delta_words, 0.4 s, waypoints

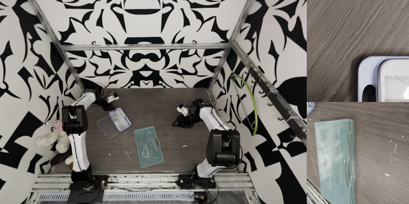R 144 750 410, -66 75 6, 74 64 20, 39. L -320 843 617, 41 88 24, 58 -5 -81, 21. Camera 889, 0 78 62, 100 0 0

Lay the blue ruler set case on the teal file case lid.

R open 1 L left 1 down 17 near 3 tipnear 2 close 1
